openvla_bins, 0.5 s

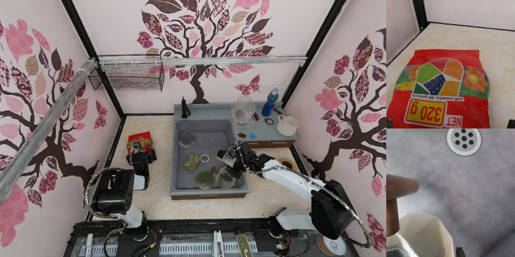R 181 207 859, -37 30 88, 52 -71 47, 11. L -294 128 939, -30 -48 83, 95 -21 22, 95. Camera 885, -1 -64 -77

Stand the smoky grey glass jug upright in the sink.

128 128 128 128 128 128 0 128 128 128 128 128 128 254
